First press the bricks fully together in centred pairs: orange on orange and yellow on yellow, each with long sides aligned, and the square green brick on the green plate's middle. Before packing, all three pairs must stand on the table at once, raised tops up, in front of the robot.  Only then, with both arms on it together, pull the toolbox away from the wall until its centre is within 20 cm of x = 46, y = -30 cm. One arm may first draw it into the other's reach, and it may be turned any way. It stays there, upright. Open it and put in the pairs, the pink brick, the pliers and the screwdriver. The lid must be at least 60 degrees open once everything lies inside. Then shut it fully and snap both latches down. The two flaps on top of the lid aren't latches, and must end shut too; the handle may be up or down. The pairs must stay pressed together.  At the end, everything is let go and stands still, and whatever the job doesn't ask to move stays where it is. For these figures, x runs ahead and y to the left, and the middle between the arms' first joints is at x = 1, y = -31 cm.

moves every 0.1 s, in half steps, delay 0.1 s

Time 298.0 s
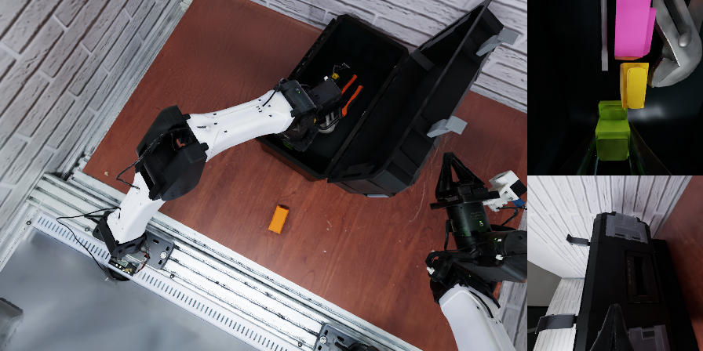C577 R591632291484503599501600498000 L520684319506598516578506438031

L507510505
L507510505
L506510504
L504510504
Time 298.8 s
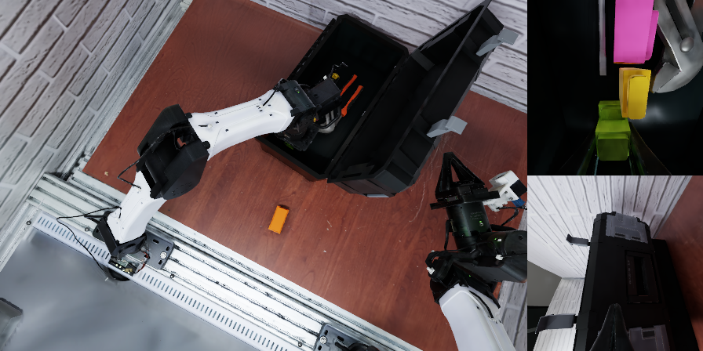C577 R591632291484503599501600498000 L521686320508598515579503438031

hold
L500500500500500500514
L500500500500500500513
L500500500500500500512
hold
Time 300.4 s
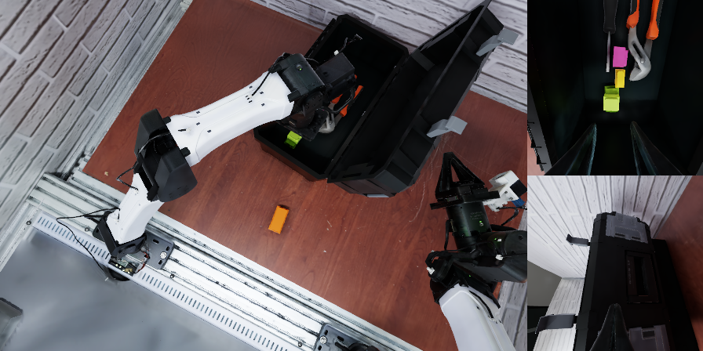C577 R591632291484503599501600498000 L520661317509598517581503442043

L458434411506490499500
L464458413507488496500
L469470415509486496500
L482476418510486493500
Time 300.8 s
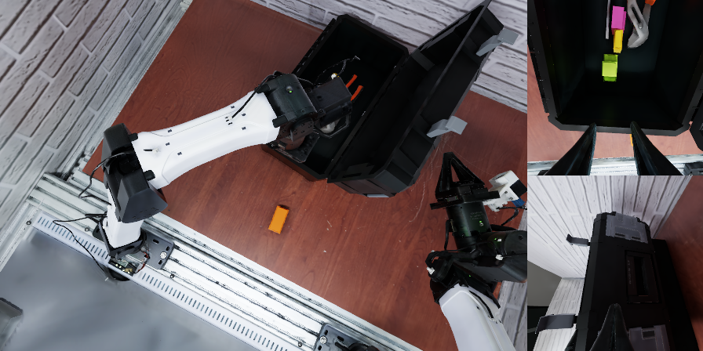C577 R591632291484503599501600498000 L512658301504599516582506444043

L491478419513486489500
L495482422512484488500
L493490423512484488506
L494492425512482488506
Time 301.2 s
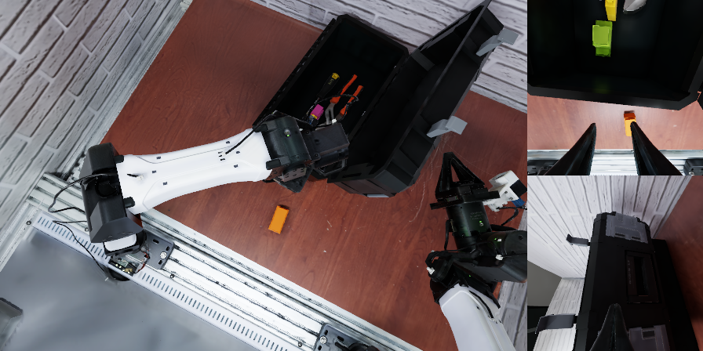C577 R591632291484503599501600498000 L510660287503598518584507447045

L492496426512482488500
L495498427511482486500
L495498431509484487500
L495496440509484487500
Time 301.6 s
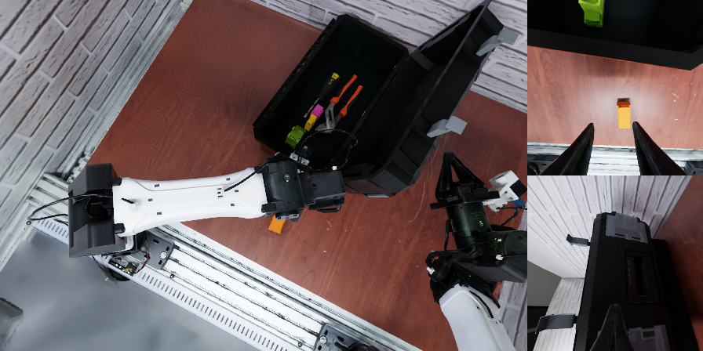C577 R591632291484503599501600498000 L508665273502598520587508451048

L497490454509486487500
L499494471507488488500
L501494484507490488500
L502496490508492489500
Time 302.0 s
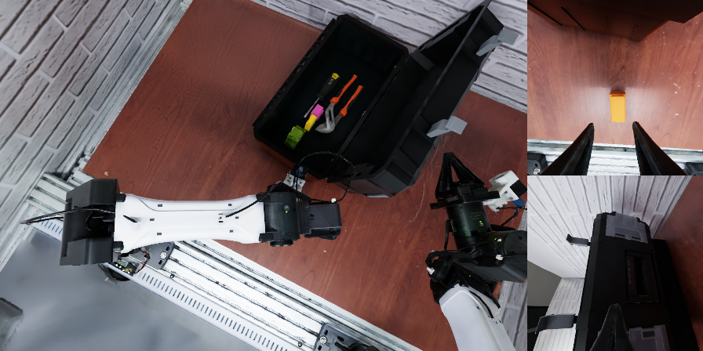C577 R591632291484503599501600498000 L507669267503598521589507455048

L502494490508494489500
L505490491506496490500
L503492492506498490500
L502492495507498492500
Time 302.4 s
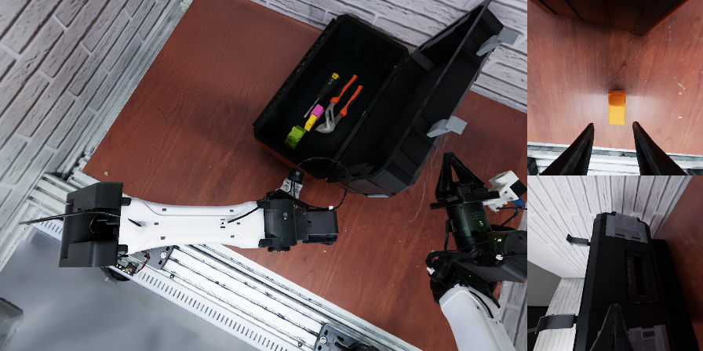C577 R591632291484503599501600498000 L508672265504597522590506457048

L500494491505500493500
L501490493505500493500
L502486495505500493500
L501482497506498495500
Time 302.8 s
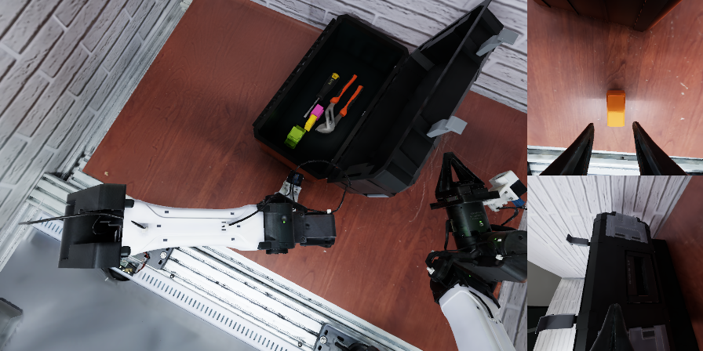C577 R591632291484503599501600498000 L507674265505597522590505457048

L501480497506500495500
L499480498506500495500
L499480498506500495500
L500480500504500496500
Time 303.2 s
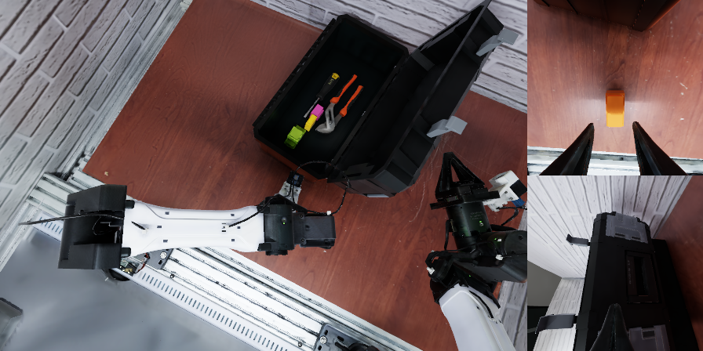C577 R591632291484503599501600498000 L507674264505597523590505457048

L499482503
L499488503
L498494501
hold
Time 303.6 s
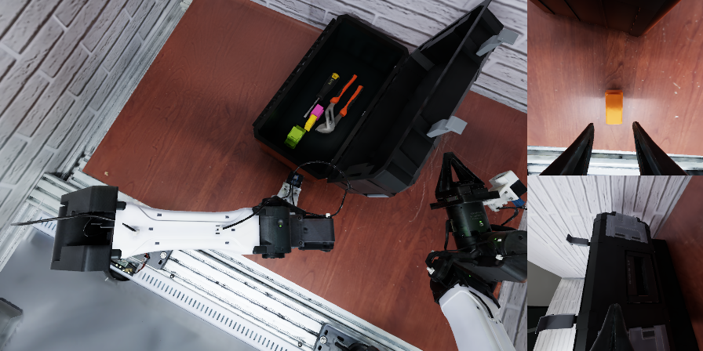C577 R591632291484503599501600498000 L508672264508597525591504458048

hold
hold
hold
hold
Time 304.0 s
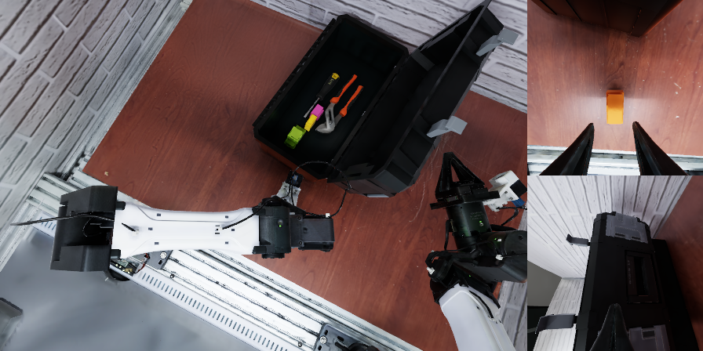C577 R591632291484503599501600498000 L507672264507597525591504458048

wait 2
L502528504
L503554505
L504570507
L506572508
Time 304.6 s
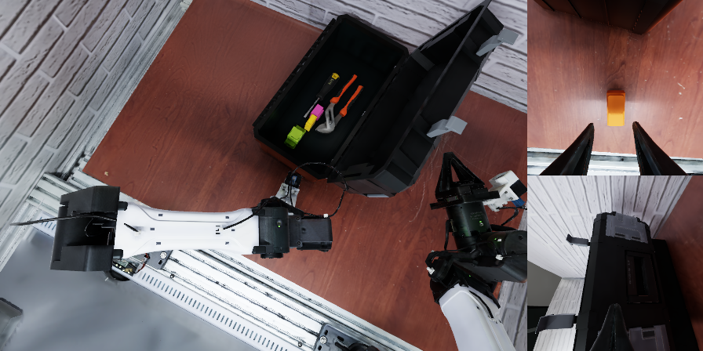C577 R591632291484503599501600498000 L506675264507597525591505458048

L510568506
L510564506
L508556507
L506552508
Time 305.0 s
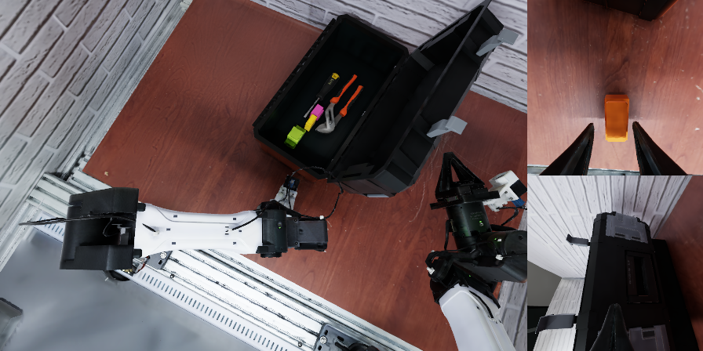C577 R591632291484503599501600498000 L507683264507597525591504458048

L504540509
L502532508
L502526508499502503460
L497526508500502504460
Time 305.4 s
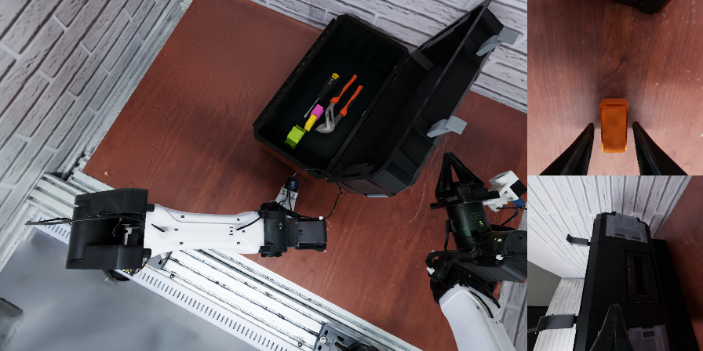C577 R591632291484503599501600498000 L508684264509597525590503457030

L495526509500502504469
L495526507498500505470
L493524508498500505470
L493510508
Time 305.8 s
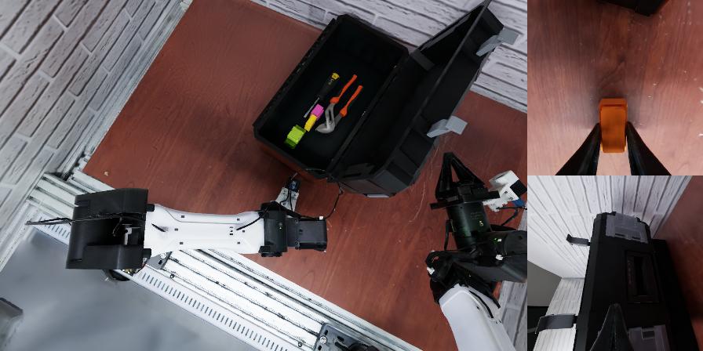C577 R591632291484503599501600498000 L508684264509596525590503457030

L492496506
L492472506
L497446504
L500434500
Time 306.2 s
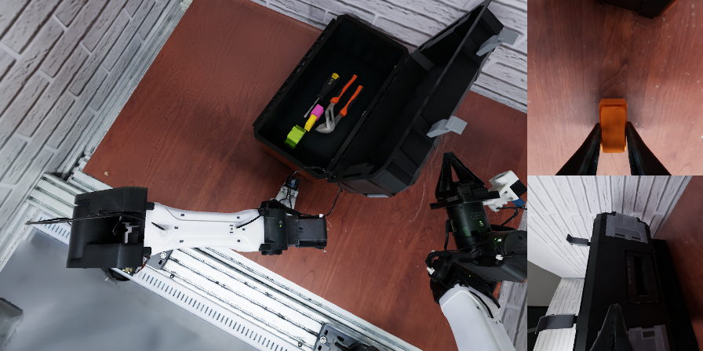C577 R591632291484503599501600498000 L507683265507597525590505457030

L503428501
L497444499
L496460500
L497472499
